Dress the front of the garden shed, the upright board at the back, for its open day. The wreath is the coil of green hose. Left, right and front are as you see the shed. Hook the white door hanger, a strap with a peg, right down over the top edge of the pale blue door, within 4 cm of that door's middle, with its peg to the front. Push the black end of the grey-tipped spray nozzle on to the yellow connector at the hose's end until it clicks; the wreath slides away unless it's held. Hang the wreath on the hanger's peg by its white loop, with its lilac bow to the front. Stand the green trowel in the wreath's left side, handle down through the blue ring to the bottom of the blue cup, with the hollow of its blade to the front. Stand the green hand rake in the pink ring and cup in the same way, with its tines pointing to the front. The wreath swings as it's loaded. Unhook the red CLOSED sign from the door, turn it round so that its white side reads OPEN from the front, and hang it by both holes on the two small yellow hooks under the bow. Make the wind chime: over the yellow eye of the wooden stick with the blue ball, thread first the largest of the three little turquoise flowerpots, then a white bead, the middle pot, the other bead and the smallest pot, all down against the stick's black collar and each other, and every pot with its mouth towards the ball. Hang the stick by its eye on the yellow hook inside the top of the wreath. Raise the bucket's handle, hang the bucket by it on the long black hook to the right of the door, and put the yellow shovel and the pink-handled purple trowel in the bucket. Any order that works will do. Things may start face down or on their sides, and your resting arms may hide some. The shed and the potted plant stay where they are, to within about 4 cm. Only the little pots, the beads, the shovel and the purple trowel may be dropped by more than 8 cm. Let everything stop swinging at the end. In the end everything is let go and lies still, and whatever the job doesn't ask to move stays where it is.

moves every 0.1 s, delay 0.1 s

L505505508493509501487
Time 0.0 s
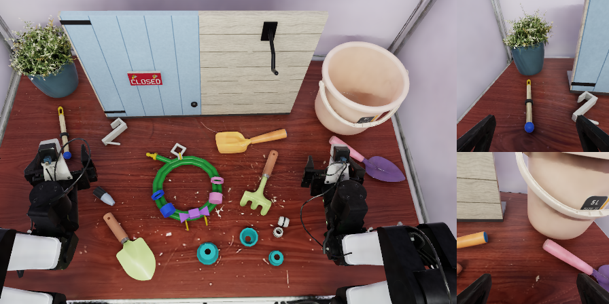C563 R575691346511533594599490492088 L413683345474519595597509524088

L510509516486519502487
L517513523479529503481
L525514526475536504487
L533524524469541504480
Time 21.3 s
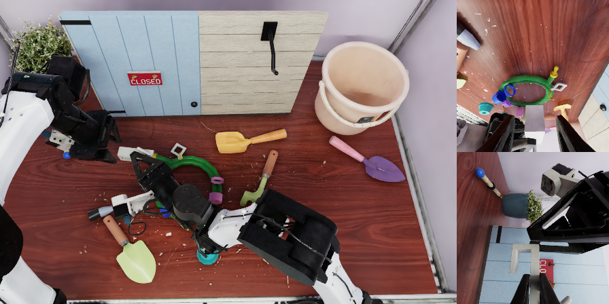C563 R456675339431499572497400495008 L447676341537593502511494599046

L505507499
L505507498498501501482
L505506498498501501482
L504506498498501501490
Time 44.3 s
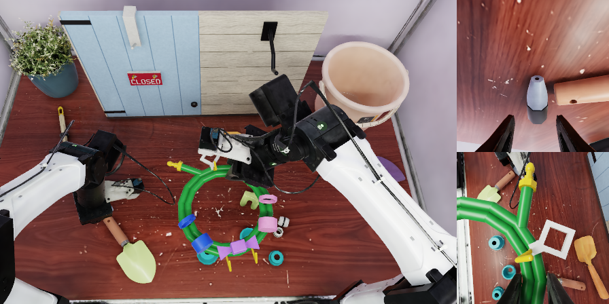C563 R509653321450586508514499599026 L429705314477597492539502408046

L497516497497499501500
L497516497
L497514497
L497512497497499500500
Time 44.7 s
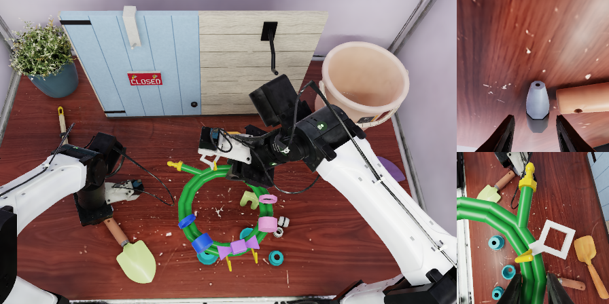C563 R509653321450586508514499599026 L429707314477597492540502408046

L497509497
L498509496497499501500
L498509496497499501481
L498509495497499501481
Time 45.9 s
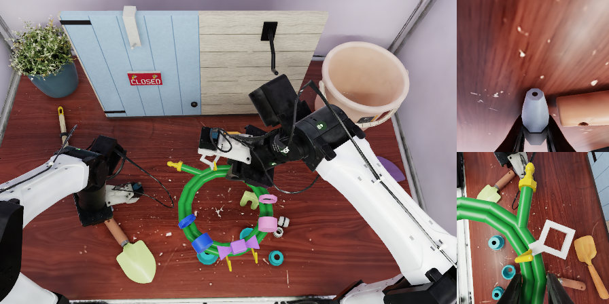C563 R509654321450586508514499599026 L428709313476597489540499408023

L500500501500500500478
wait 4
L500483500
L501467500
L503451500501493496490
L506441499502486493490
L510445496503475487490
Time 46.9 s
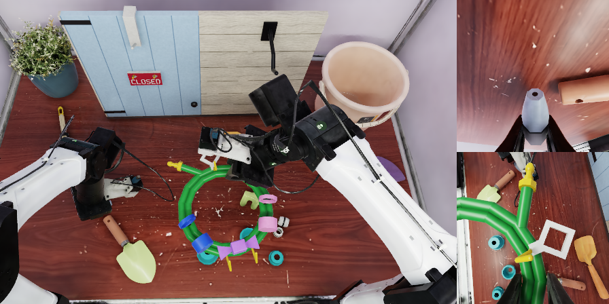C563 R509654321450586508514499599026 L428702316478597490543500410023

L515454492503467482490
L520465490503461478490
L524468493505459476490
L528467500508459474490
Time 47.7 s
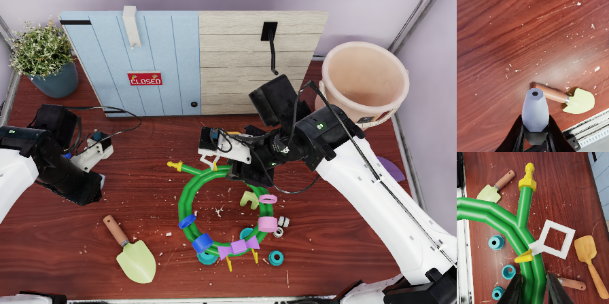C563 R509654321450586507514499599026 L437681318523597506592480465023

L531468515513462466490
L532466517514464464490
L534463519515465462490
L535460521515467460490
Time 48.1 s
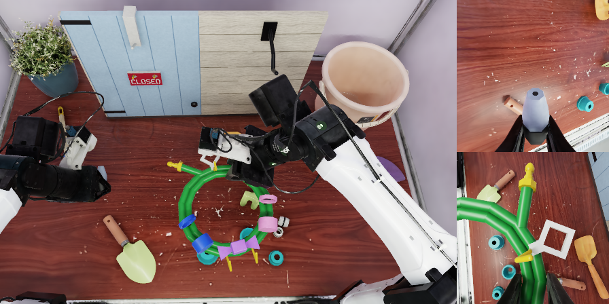C563 R509654321450586507514499599026 L443675319541587525591459494023

L536457522516468459490
L539456524517469458490
L543453524518470457490
L543451525518470458490
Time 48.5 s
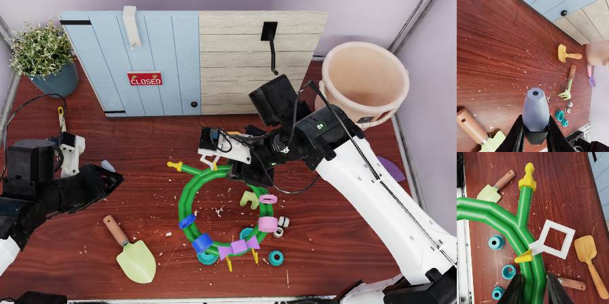C563 R509654321450586507514499599026 L453670322555567550570431517023

L539448527518469459490
L530447525518470463490
L522447522517471466490
L514449518516473471490
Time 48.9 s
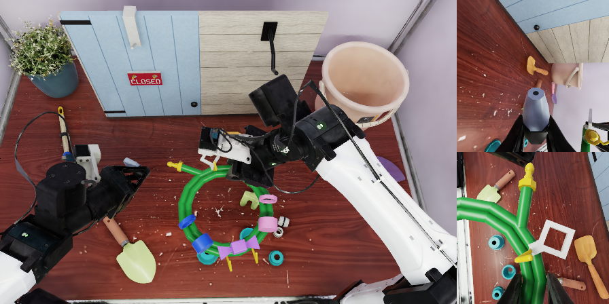C563 R509654321450586507514499599026 L468665325557543570538411524023

L510454513514476474490
L507461509512478477490
L505468505510479479490
L501473504509484483490
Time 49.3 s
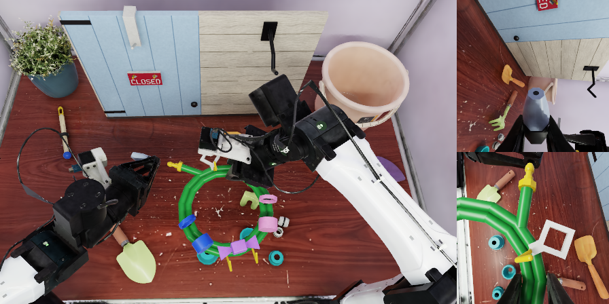C563 R509654321450586507514499599025 L473658327549529582518404523023

L497475504508489487490
L494478504507492490490
L496481502507496493490
L498483501506497494490
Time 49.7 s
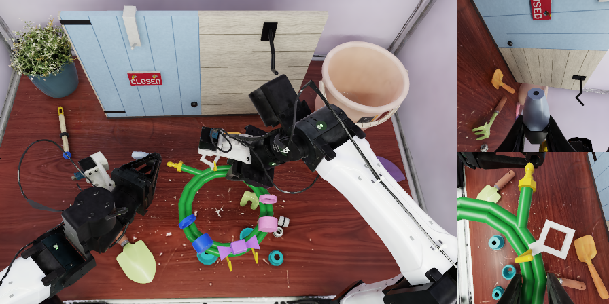C563 R509654321450586507514499599025 L473656328543524587510403522023

L499484500506499495490
L500486499505499495490
L500489498504500496490
L501492498503501497490
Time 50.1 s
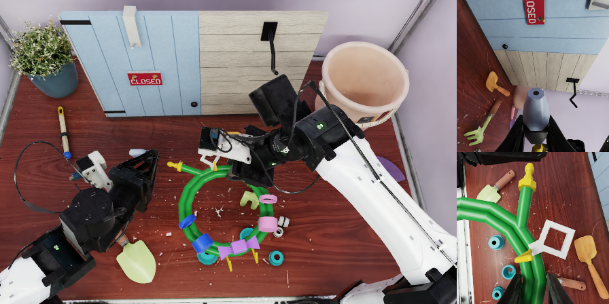C563 R509654321450586507514499599025 L472654329542520589506402519023

L501495498
L501498499
hold
L501501499
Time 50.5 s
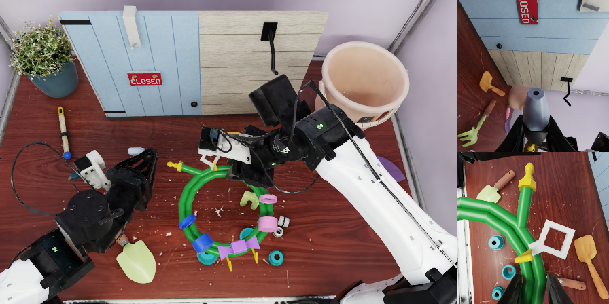C563 R509654321450586507514499599025 L472652329542517589504401517023

L501502499
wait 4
L503502498500499501490
L506503497
L508504496
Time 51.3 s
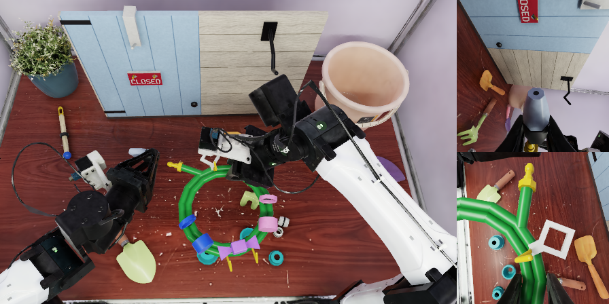C563 R509654321450586507514499599025 L474652327544517588504401517023

L505505499500497501490
L504505500499496501490
L504505501500495501490
L503503501500496500490
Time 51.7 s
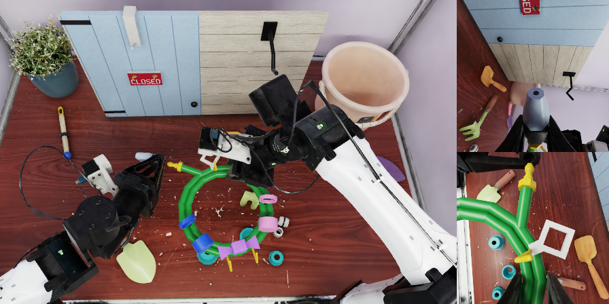C563 R509654321450586507514499599025 L476653326544518588506402517023

L501501503500496500490
L498500503500496499490
L498500503500497499490
L499499503
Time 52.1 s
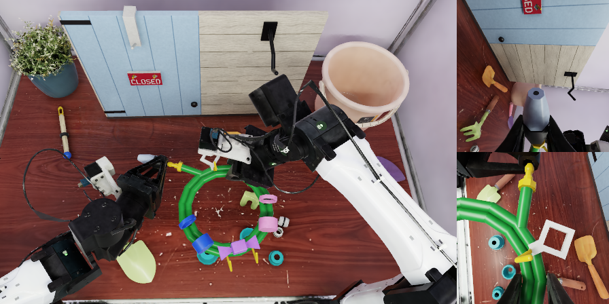C563 R509654321450586507514499599025 L477654325543518589506402517023

L499500503
L499500503
hold
hold
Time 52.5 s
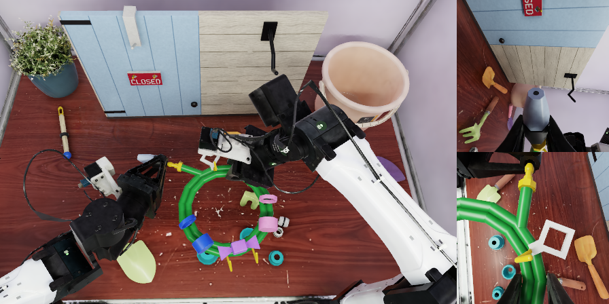C563 R509654321450586507514499599025 L477654326541518589505402517023

L500498501
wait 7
L501499500499499500490
L501498500
hold
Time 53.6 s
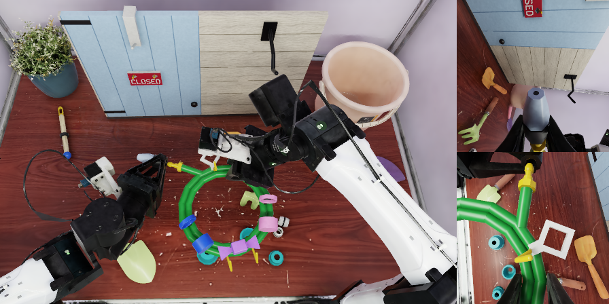C563 R509654321450586507514499599025 L477654326541518590505402517023

hold
L500504499
L500504499
L500502499
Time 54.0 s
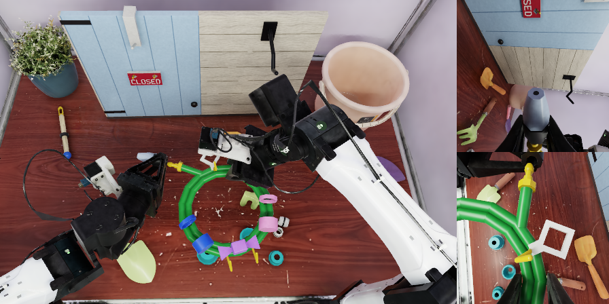C563 R509654321450586507514499599025 L477653326540518590504402518023

L504501499
L506500498
L509500498
L510499498
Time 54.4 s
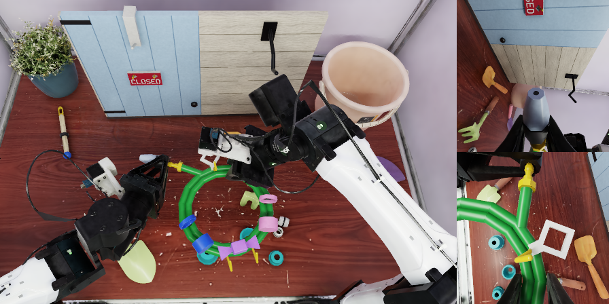C563 R509654321450586507514499599025 L478654326540519589506402519023

L510498498
R498499500 L511498498
R498499500 L509497499
R498499501 L507497499
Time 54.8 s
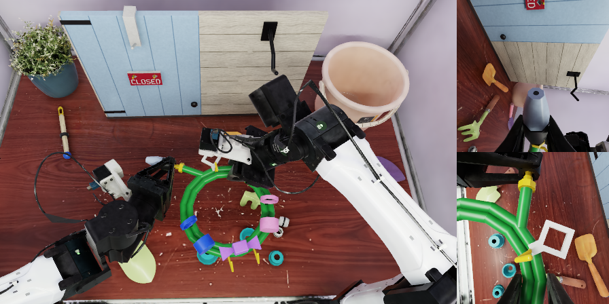C563 R510654321451587507514499599025 L481654325539520590506402519023

R498498501 L508497499
R497498500 L511497498501502498490
R497499500 L512497497501502497490
R497498500 L511497497501503497490
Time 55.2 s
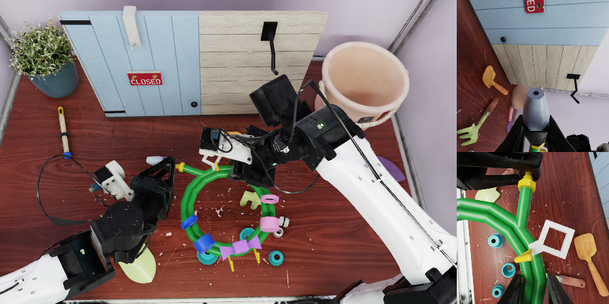C563 R510654321451587508514499599025 L481655325536520591506402519023

R497498500 L509496497501504497490
R497498500 L508497497501504498490
R497499500 L508497497501504498490
R497498500 L508497497501504498490
R497499500 L508497497501504498490
R497499500 L507497497501504498490
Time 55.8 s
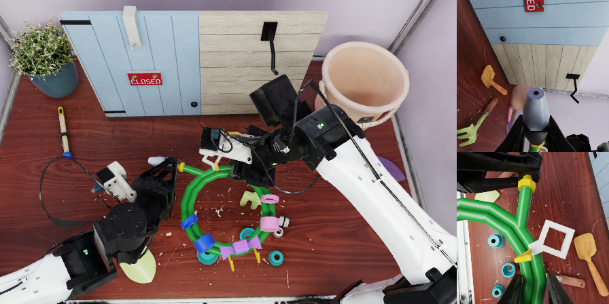C563 R510654321451587508514499599025 L482655325536519591506402518023

R497499500 L507497497501504498490
R497499500 L507497497500504498490
R497499500 L507497497500504498490
R497498500 L506497497500504498490
R497499500 L506497497500504499490
R497499500 L506497497500503499490
R497499500 L506497497500503499490
R497499500 L506497497500503499490
R497499500 L506497497500503499490
R497499500 L506498498500503499490
R497499500 L505497498500503499490
R498499500 L504498498
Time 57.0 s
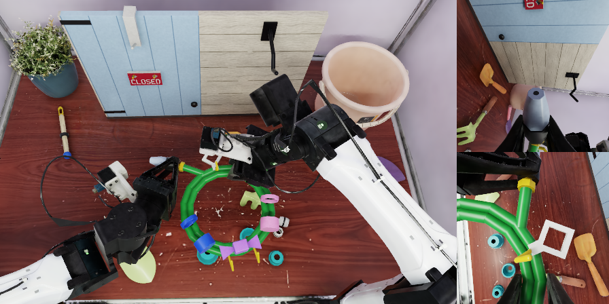C563 R510654321451587508515499599025 L483654325538518591505402518023

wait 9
L499499501
L497499502
L497499502
L497499501
L497500501500500500514
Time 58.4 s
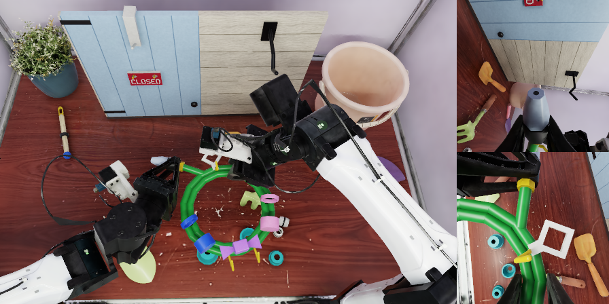C563 R510654321451587508515499599025 L483654325539518590505402518023

L497500501500500500514
L497500501500500500512
R503502499 L489501505500495502500
R503502499 L487501506500494502500
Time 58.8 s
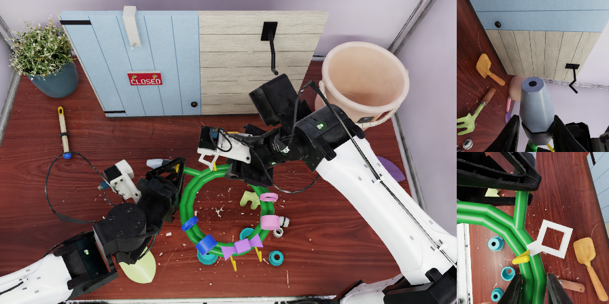C563 R509653321449586508513499599025 L486654324545518588504402518035

R503502499 L487501506500493501500
R504502499 L489502505500494501500
R504502499499501497490 L490502505500494501500
R504503499499501497490 L486500489500496501500
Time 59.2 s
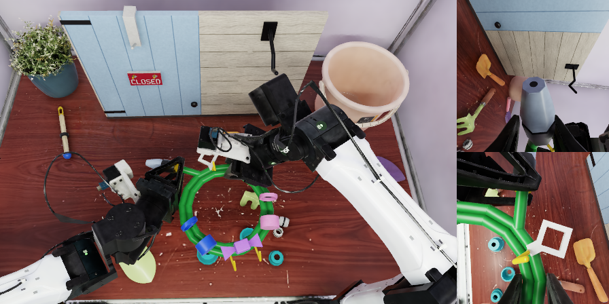C563 R508653321448585508513499599025 L486653324544518588504402518035

R505503500499501497490 L481497473500496501500
R506503500499502497490 L476498463499497502500
R507503501499502497490 L476506460498497504500
R508508515508500489490 L481515477497496507500
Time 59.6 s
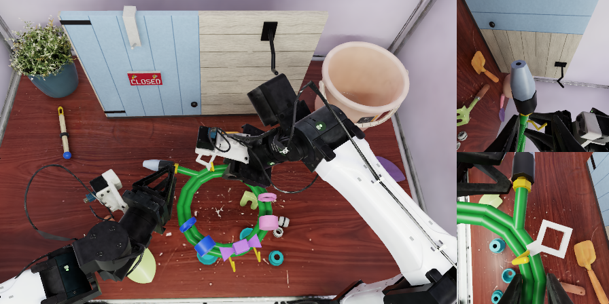C563 R507653321448585507512499599025 L481645313545511589497401514035

R507511530518498483490 L487525491496495509500
R504510546528496478490 L492528500495495510500
R502507554535494476490 L495526500496497509500
R494497565543495481490 L496522500497498508500
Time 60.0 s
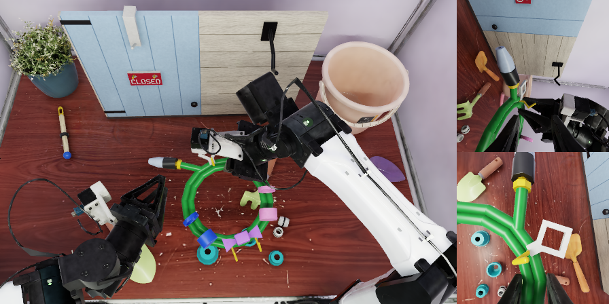C563 R508657329463591520508481598025 L478646311542513590499401515035

R488489572548496487490 L497520500497498507500
R474481571549497501490 L498516500498499506500
R463478567547497513490 L499510500498499503500
R452467560547495522490 L500505500
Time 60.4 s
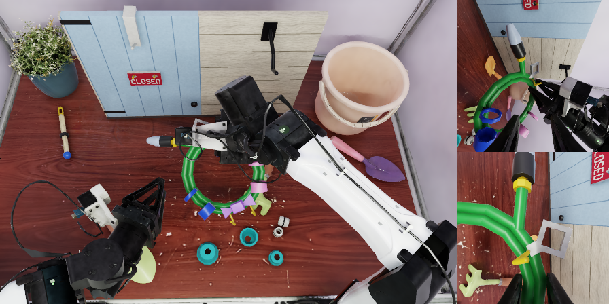C563 R503658344467581548500450586025 L477650311540517590504402517035

R444451556549493528490
R439438550553493529490
R438434545555494528490
R442435534556499526490
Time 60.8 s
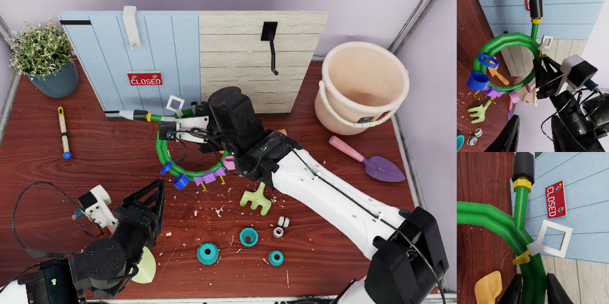C563 R485655358446547570508420560025 L477651311540518590505402518035

R449434526557504525490
R465437521551509523490
R479438518546512522490
R498441522535512519490
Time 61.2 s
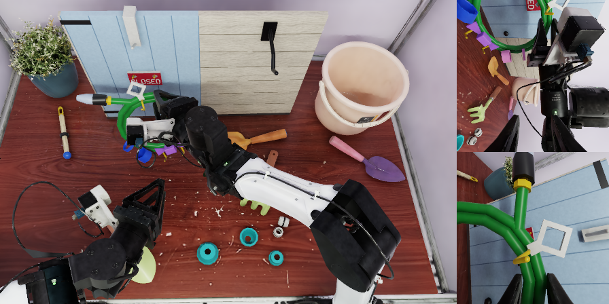C563 R467653364439511578518406527025 L477651311540518590504402518035

R509440525526511516490
R514438522520509515490
R515443518517508514490
R516455514514508511490
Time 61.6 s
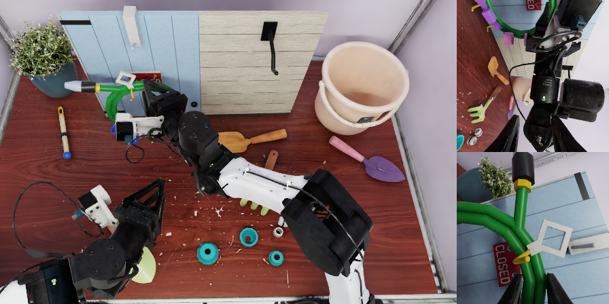C563 R465646369441496581525404514025 L477651311540518590504402518035

R515468510511507509490
R513474507509506507490
R513474506509506507490
R513472506509506508490
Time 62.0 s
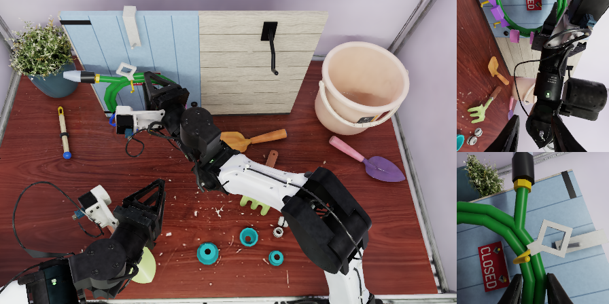C563 R465645370442494581526404512025 L477651311540519590505402518035

R513471506509506508490
R512473505508506507490
R510476503507504507490
R506481501506502505490
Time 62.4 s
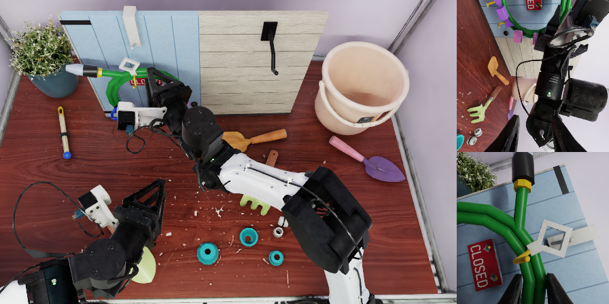C563 R468642371446489583530405507025 L477651311540518590504402518035

R503486499504501504490
R501491498502500502490
R499495499
R499498499
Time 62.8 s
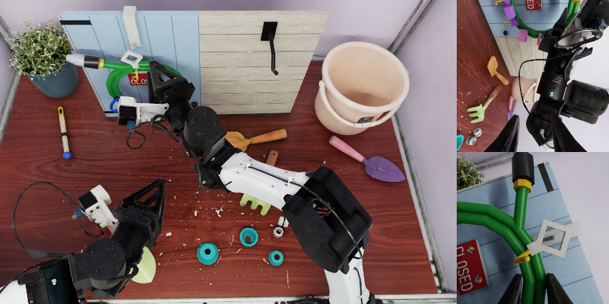C563 R469639372447484584533406503025 L477651311540518590504402518035

R499499499
R499500498
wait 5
R499500503499500502490
R500500506498501503490
R500500508498501504490
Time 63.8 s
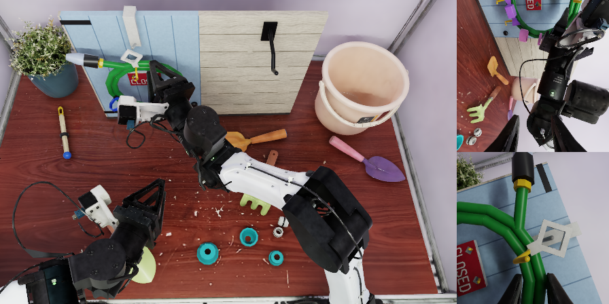C563 R468638372447484583534406503025 L477651311540518590504402518035

R499502509498501504490
R500507508498501503490
R500511508497501501490
R500514508497501500490
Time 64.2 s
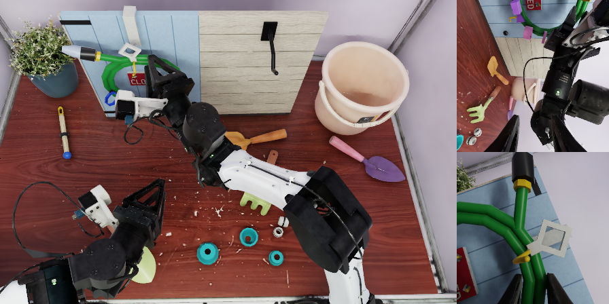C563 R468635372448481583537407502025 L477651311540518590504402518035

R500514507497501500490
R500514508497501500490
R500514507
R500513511
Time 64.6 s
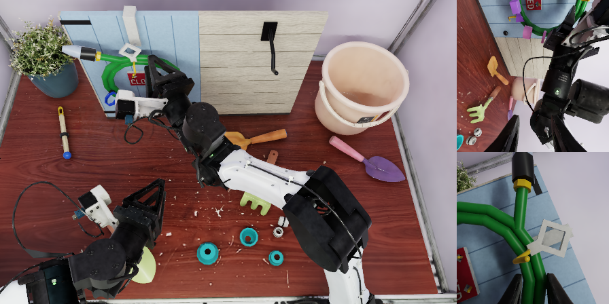C563 R468636373448482583537407503025 L477651311540518590504402518035

R500509513
R500504514
R500502513
R499501508
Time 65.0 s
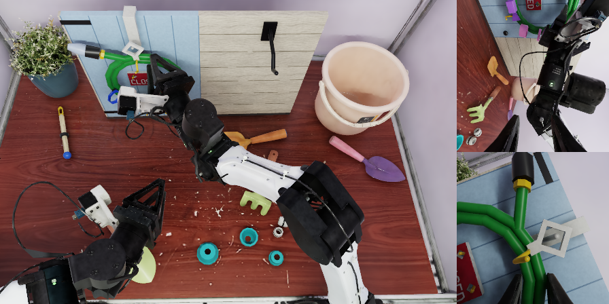C563 R469639378450483585537407504025 L477651311540518590504402518035

R498504506
R496505504
R495506505
R496505504
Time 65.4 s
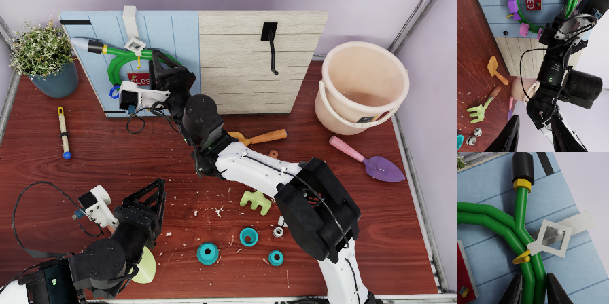C563 R469640380450483585538407504025 L477651311540518590504402518035

R497505504
R497504505
R497503503
R497502502
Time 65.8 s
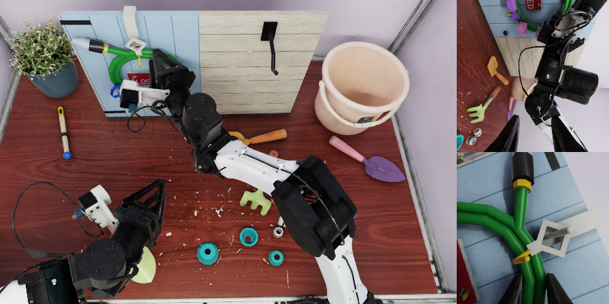C563 R469641382451483585538407504025 L477651311540518590504402518035

R497501499
R496500499
R496500499
R496501499
R497501498
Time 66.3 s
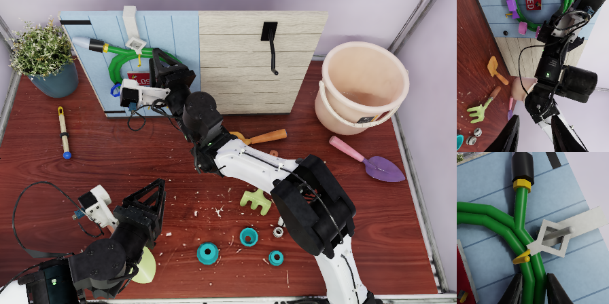C563 R468641382450483585538407504025 L477651311540518590504402518035

R498502499
R499501499
hold
hold
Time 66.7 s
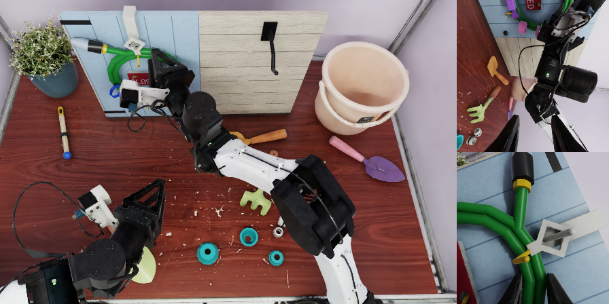C563 R468641382449483584537407504025 L477651311540518590504402518035

hold
R500505501
R500509502
R499510502500501500490
R500508502
R501502501
